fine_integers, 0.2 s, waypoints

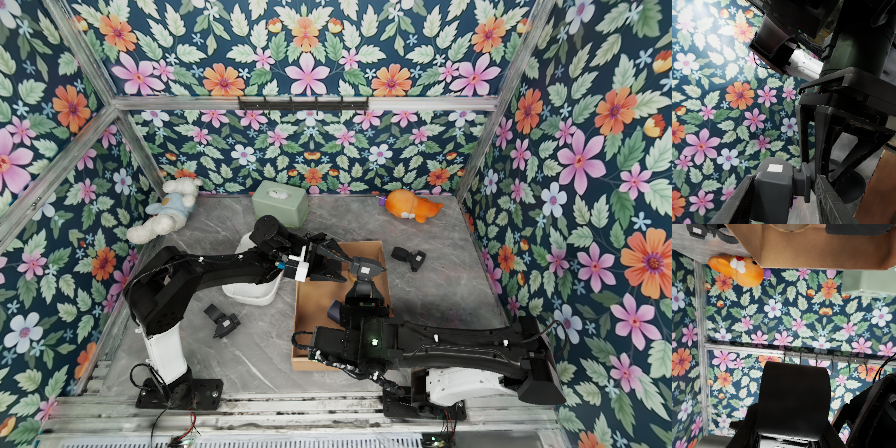R 185 -144 248, 97 -6 -25, 4 100 -7, 34. L 204 -94 289, -49 -87 8, -51 21 -84, 46. Camera -157 -83 882, 64 1 -77, 3 -100 1
18541,-14376,24825,-72,18264,-938,3410,20437,-9415,28859,496,-17250,16029,4580

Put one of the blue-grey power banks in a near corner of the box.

18907,-17595,23986,2175,18553,-1329,0,21405,-7944,27621,2928,-17087,15426,4636
